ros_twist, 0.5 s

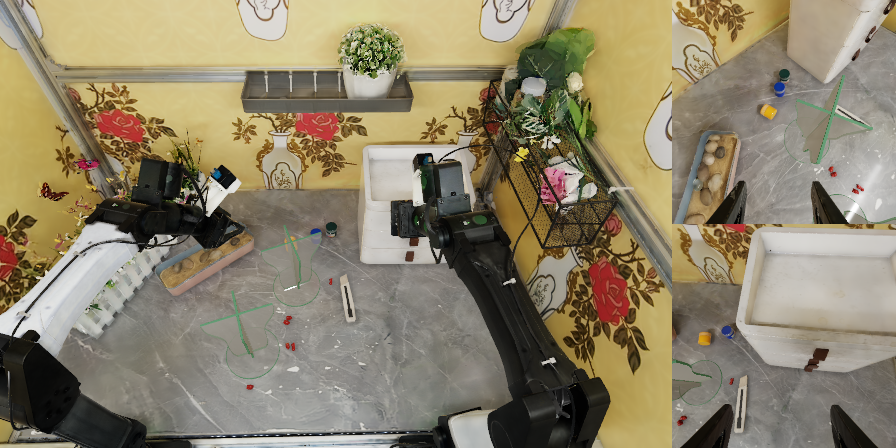R 378 -239 310, 74 9 -67, 10 -99 -3, 70. L 393 131 271, 50 -54 -68, -73 -69 1, 44. Camera -138 -71 894, 64 -2 -76, -2 -100 1

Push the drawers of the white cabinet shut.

right_twist: {linear: {x: -0.030, y: -0.007, z: 0.003}, angular: {x: 0.00, y: 0.00, z: -0.01}}
right_gripper: {position: 0.070}
left_twist: {linear: {x: 0.000, y: 0.000, z: 0.000}, angular: {x: 0.00, y: 0.00, z: 0.00}}
left_gripper: {position: 0.044}
